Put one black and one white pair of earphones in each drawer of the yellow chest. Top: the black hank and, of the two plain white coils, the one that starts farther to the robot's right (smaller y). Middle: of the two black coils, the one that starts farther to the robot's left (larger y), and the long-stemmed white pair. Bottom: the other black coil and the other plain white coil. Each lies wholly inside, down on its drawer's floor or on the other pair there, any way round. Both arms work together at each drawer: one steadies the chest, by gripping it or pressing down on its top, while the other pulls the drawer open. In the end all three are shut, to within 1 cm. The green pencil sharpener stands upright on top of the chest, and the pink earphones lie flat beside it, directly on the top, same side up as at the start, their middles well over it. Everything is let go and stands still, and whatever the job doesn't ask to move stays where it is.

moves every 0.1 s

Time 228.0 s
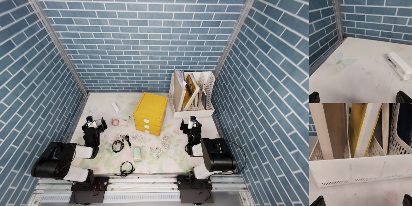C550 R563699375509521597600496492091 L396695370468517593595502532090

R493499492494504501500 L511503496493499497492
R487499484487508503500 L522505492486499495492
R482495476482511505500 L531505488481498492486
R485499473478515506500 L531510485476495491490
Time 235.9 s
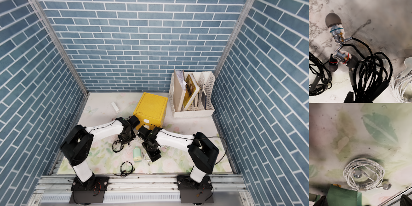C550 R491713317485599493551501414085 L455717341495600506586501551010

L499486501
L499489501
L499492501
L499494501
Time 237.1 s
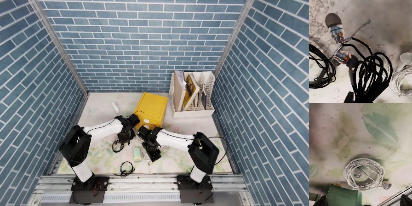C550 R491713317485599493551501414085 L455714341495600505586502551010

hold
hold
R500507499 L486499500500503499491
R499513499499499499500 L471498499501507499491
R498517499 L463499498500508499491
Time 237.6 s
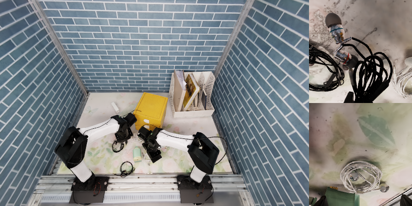C550 R492714317486599492551500414085 L451713342496600506587501550010

R496518501500498500500 L461500496500512499491
R496521501499498499500 L463502496499516499491
R496523501498498498500 L460503495499518499491
R496518501 L475503496499515498491
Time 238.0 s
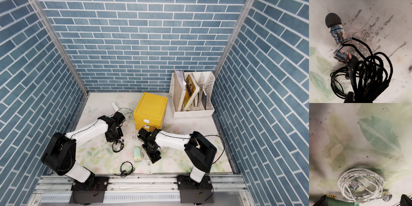C550 R492718317486599492552500415085 L436711341496600507591501542010

R497516501 L476506495499515498491
R497515501 L474508494498516499491
R498517501 L464510493498516499491
R498515500 L476507496499513499491
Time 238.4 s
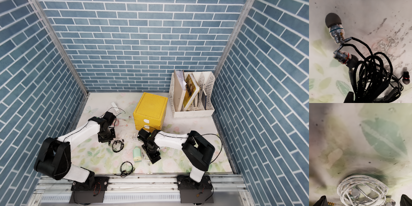C550 R492721317487599491552499415085 L423711340495600507595502531010

R498515500 L478510496499515499491
R497514501 L475514497499516499491
R498515501 L474516496499514499491
R498515500 L483519498500513499491
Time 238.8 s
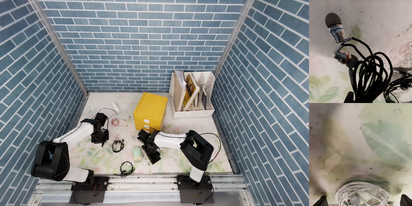C550 R491723317487599491552500415085 L414713338495600505597504522010

R498515500 L495521501501512498491
R498514500 L502524502502509498491
R498514500 L503526503501506498491
R499512500499499499460 L505525503501503498491
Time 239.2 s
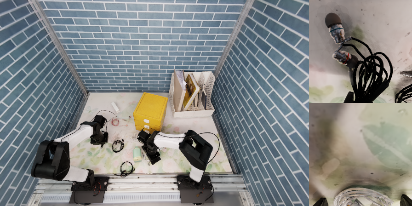C550 R491724317486599492552500415075 L411718337495600507599504513010

R500512500499499498460 L505523504500502498491
R501512499499500498460 L504517503
R501511499499500498460 L504513502
R501511499499500497460 L504511500500501498517
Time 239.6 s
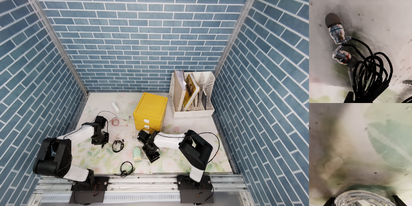C550 R491724317486599492552501415064 L411721339495600508599504512011

R502512498499500497460 L504510499499500498517
R502511498498500497490 L504510498499500498514
R502511498498500497490 L504510497
R503511498498500497490 L504508497
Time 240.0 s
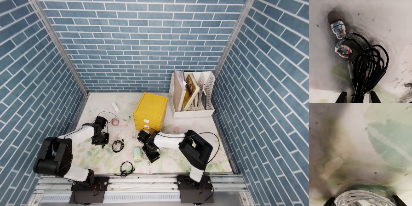C550 R491724317486599492552501415064 L411723338495600508599504512025

R502511499499500497490 L503505499
R502501499499500497490 L503496500
R502491499499500497490 L502489500
R502476499 L502480500
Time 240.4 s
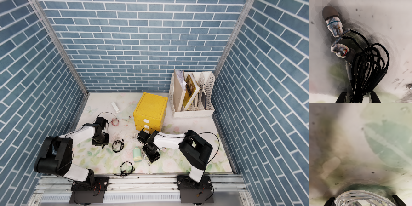C550 R491724316487599491553499415064 L412723338496600506599503512025

R500462500 L502471501
R499466502 L501473503
R500476502 L501481501
R503489500 L501490497
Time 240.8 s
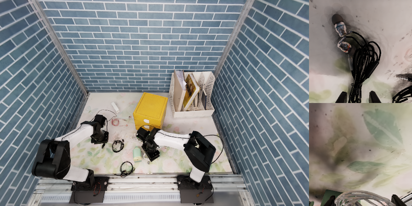C550 R491716316487599491553499415064 L412718339496600508599503512025

R502494501 L501493497
R499494502 L501493499
R498494503 L501492500
R497495503 L501493502
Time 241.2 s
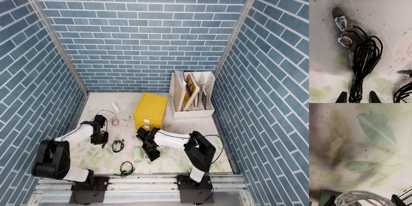C550 R491715316489599490553497415064 L412718338496600506599503512025

R499497503 L501494503
R499498502 L500497502
R499498502
hold
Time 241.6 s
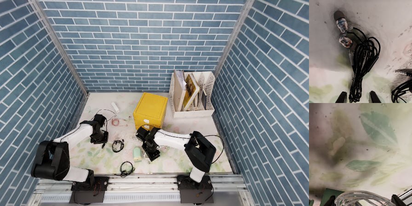C550 R491715316488599491553498415064 L412716338496600507599503512025

hold
hold
hold
R513499504500503501490 L512492496504500499516
R527499507500506502490 L524485491507500499516
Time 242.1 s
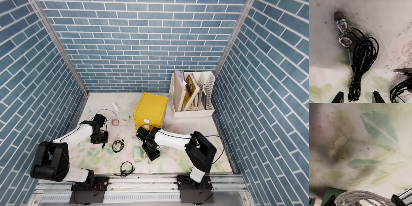C550 R492714317487599492552499414064 L414714338497599510599502512037

R536500507499508501490 L530482487509500500508
R541501507499509500490 L530484480508498500516
R541501505498508500490 L527488477508495502516
R544501504498508500490 L526488477509494503509
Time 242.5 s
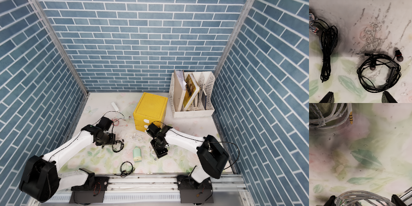C550 R504712321484599495540502408064 L427706334501597523600497508056

R532502501497505499490 L513494485506494504500
R532503499497504499490 L511494486507493504515
R535504499497505498490 L514494486509492505515
R545504500497508498490 L524489482513494505508
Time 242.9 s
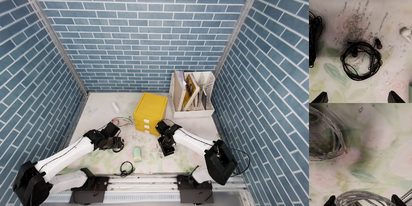C550 R515710324484599498531503405064 L436702328501595531600497507071

R533503498497505498490 L513493488510494504500
R532506498496504498490 L511493491511491504511
R535509499496504497490 L514490492514491505511
R545510501496506497490 L526487487517494505506
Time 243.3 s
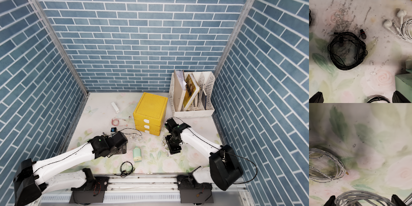C550 R526710327485599499521502402064 L444699321499592540600498507081

R546510502496506498490 L529487488518492504500
R545512503497504498490 L528489490519490504500
R544514503496503499490 L526490490519490504500
R539516503496503499490 L527493490520490504500
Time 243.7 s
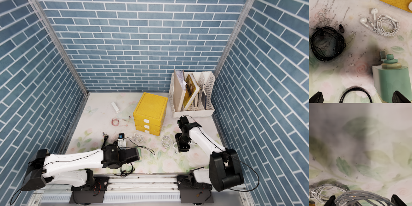C550 R541711331486599501509502400064 L458697314498585553600498508081

R535517503497502500490 L527494490520491504500
R531520502496502501490 L527497490520491504500
R522524501496501501490 L527502491521492504500
R512526500497500502490 L526506493521492504500
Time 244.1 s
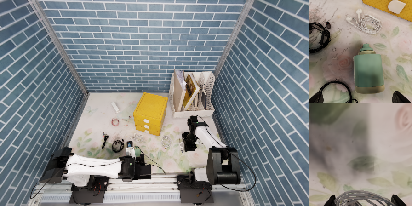C550 R551715333486599500501500400064 L470698308493577564599499513081

R503523498498498502490 L516505498518494504500
R500523498 L504500503513495503500
R500524498 L495495507510497503500
R499524498 L493495507508499504500
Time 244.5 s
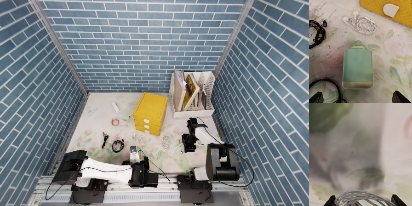C550 R551719333486599500502500400064 L474699307490571569598497518081

R499523497 L494497506507500505500
R499517498 L494498506506501505500
R499513498 L495498505505501506500
R499510497498499502514 L496499504504501505500
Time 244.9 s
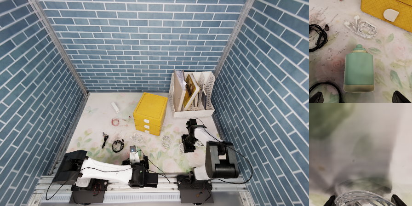C550 R551722333486599500503501400064 L473699308488569572598498518081

R499509495498499502513 L497501503503501504500
R499509494497499502511 L498500501502501502500
R499509494497499502500
R499508495497499502500
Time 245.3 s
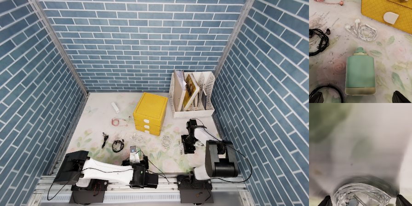C550 R552723333486599499503500400075 L473698308488567574598499517081

R499505497 L499502500
R499496499 L499502500
R499491499 L499502500
R499490498 L499502500
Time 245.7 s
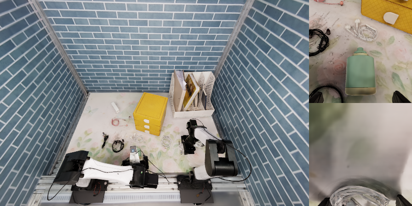C550 R551724332484599498504498400075 L473698308488566574599499517081

R500486499 L499502500
R500484501 L499502500
R500482502
R500482502
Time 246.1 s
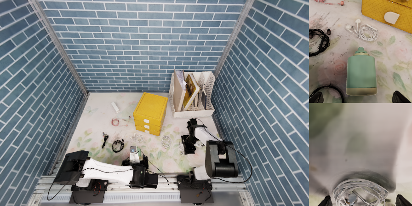C550 R551722332484599497504497400075 L473698308487566574599500517081

R500482501
R500483501
R500486502
R500488502
